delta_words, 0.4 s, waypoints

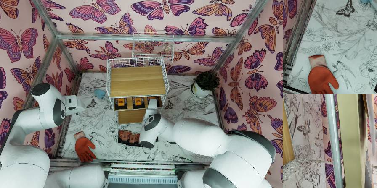R 77 905 414, 15 40 90, 6 -92 40, 76. L -386 815 319, 0 100 0, 95 0 31, 78. Camera 1133, 1 87 49, 100 -1 0

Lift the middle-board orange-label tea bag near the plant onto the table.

R right 2 down 7 near 29 tipaway 1 open 1 L right 0
